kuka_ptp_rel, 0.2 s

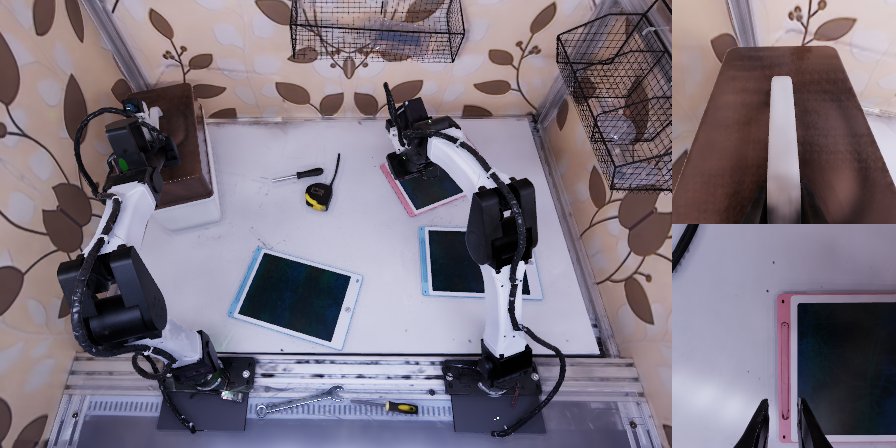R joints 19 127 110 -52 -2 -3, 487 -133 89, 33 15 -93, 39 -92 -1, 18. L joints 15 90 67 -8 0 0, 463 432 231, 84 21 -50, 25 -97 0, 18. Camera -131 5 917, 49 3 -87, 2 -100 -2

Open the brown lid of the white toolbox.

R: GRIP(17.0)
L: PTP_REL {A1 4.43, A2 2.91, A3 3.72, A4 -1.87, A5 8.89, A6 5.80}
L: GRIP(0.0)
